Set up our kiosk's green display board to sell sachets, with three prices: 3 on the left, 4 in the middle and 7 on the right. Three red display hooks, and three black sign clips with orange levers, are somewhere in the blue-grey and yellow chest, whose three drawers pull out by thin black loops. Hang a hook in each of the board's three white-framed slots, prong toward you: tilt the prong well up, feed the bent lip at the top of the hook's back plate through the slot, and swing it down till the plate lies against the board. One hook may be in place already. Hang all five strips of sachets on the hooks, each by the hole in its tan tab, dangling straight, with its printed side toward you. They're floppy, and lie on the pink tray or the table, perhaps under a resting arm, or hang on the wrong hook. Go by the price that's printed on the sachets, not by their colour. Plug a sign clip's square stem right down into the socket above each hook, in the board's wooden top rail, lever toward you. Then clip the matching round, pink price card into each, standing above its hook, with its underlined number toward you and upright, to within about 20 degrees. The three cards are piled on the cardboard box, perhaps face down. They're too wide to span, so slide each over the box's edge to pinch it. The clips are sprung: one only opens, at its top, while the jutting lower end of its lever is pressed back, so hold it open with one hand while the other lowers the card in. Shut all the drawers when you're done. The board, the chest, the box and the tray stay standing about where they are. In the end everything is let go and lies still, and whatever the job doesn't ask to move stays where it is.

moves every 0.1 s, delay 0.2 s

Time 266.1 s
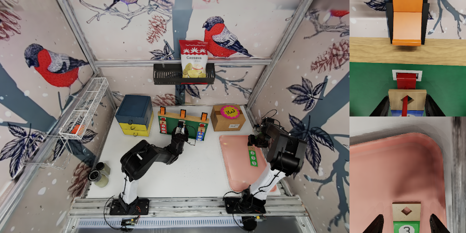C550 R631717361505599513598498479059 L510685382517512598599499483042

R494519494495499502500
R494516495496499502500
R495515495496499502500
R495514496496499502500
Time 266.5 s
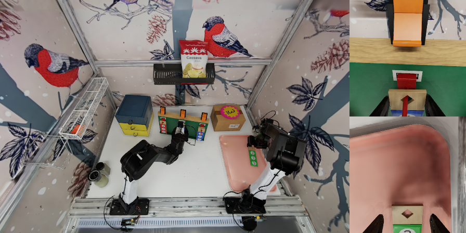C550 R630719360504599511598498480059 L510685382517512598599499483042

R495515496496499502500
R495513496497500501500
R496508497
R499502500
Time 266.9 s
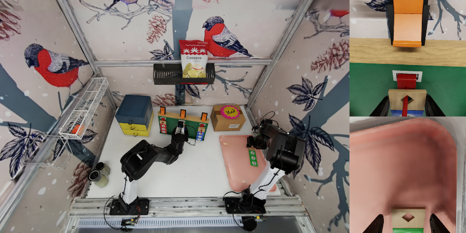C550 R630721360503600509598499480059 L510685382517512598599499483042

R499502499
R499502499500500500477
R499502499500500500477
R499502498499500500487
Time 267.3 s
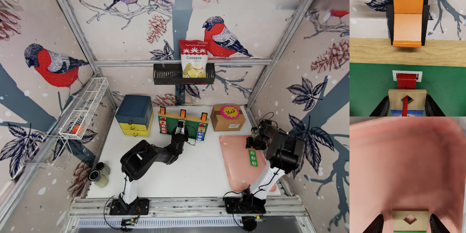C550 R629722360502600509598499480049 L510685382517512598599499483042

R500502498499500500495
R500502498499500500495
R500502498499500500495
R500502498499500500505
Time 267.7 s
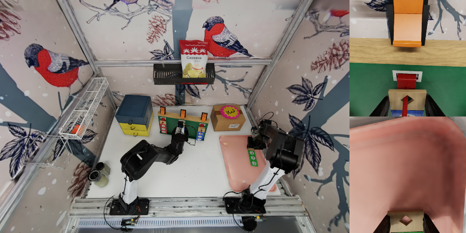C550 R629722360503600509598499480042 L510685382517512598599499483042

R500502498
R500502498
R500501498
R500501498
R500501498
R500501498
R500501498
R499485500508500499500 L500500499500500500519
R499468501517499499500 L500500500500500500519
R497447497524499498500 L500500499500500500513
R497427499530498497500
R502413504535500495500 L498500484499503501500
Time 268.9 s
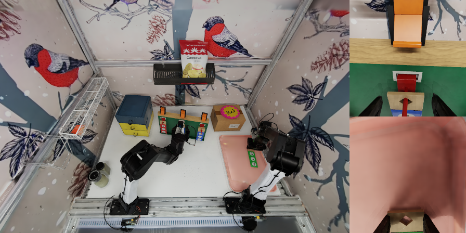C550 R628721357503599513598499480042 L510684382517512598599499483059

R502412503536501494500 L496498469498505501500
R493424502532505493500 L491502452495507504500
R484436500529508493500 L490498442494509505500
R466451501526510494500 L476496444490508506500
